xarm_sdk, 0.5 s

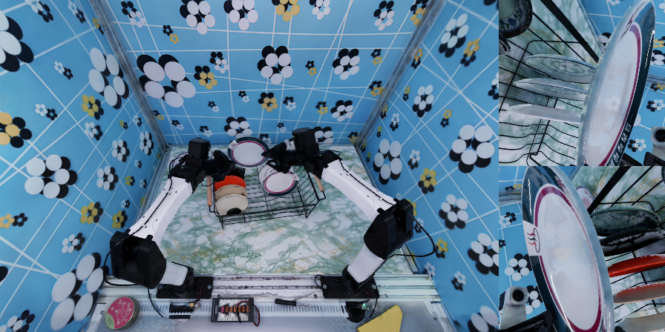R 400 -5 281, 45 74 -50, -28 -42 -86, 37. L 382 127 270, 59 -61 -53, 38 -37 85, 4. Camera -134 56 882, 64 1 -77, 0 -100 -1
right.set_servo_cartesian([400.0, -5.0, 281.3, -120.2, 0.8, -31.9])
right.set_gripper_position(342)
left.set_servo_cartesian([382.4, 127.4, 270.4, 121.9, 0.7, 44.8])
left.set_gripper_position(36)

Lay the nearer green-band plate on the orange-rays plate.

right.set_servo_cartesian([379.7, -50.2, 290.5, -126.6, -14.0, -18.0])
right.set_gripper_position(346)
left.set_servo_cartesian([396.5, 197.3, 272.3, 120.8, 0.7, 55.8])
left.set_gripper_position(0)
